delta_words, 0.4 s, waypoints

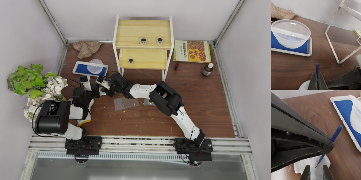R -223 907 478, -80 53 26, 31 0 95, 21. L -252 870 492, 32 31 89, 92 -32 -22, 2. Camera 949, -2 89 46, 100 2 0

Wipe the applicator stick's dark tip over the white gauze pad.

R down 24 near 3 tipnear 1 tipright 1 close 1 L right 6 down 12 near 4 tipaway 0 close 2
